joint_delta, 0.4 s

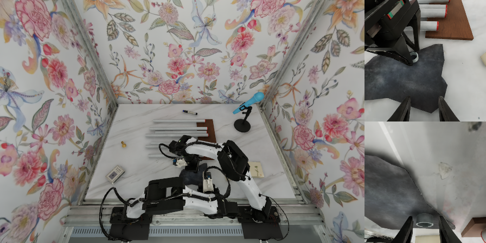R joints 55 132 103 -79 8 -21, 229 -21 17, -8 -33 -94, 98 -21 -1, 34. L joints -90 122 78 -51 -53 -97, 138 -55 40, 81 6 -59, 7 -100 -1, 37. Camera -133 63 887, 63 0 -77, -1 -100 0

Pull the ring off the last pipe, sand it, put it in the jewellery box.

R501502516489497501501 L500500500500500500499
